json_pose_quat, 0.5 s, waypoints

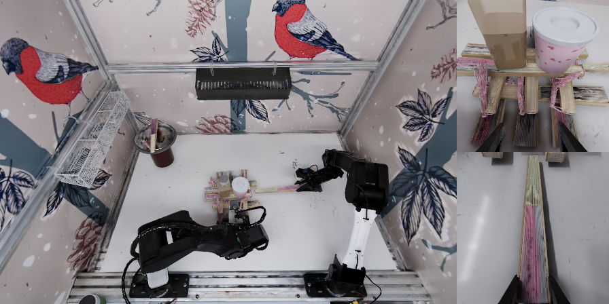R 388 -258 22, -3 70 -72, 100 7 2, 31. L 240 39 55, 85 6 -52, 9 -100 4, 56. Camera -116 55 895, 63 1 -77, 0 -100 -1
{"right": {"position": [0.388, -0.258, 0.022], "rotation": [0.268, -0.629, -0.680, -0.265], "gripper": 0.031}, "left": {"position": [0.240, 0.039, 0.055], "rotation": [0.006, -0.871, -0.050, -0.489], "gripper": 0.056}}

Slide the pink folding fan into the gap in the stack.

{"right": {"position": [0.379, -0.253, 0.026], "rotation": [0.297, -0.634, -0.666, -0.258], "gripper": 0.023}, "left": {"position": [0.242, 0.042, 0.057], "rotation": [0.023, -0.868, -0.045, -0.494], "gripper": 0.057}}
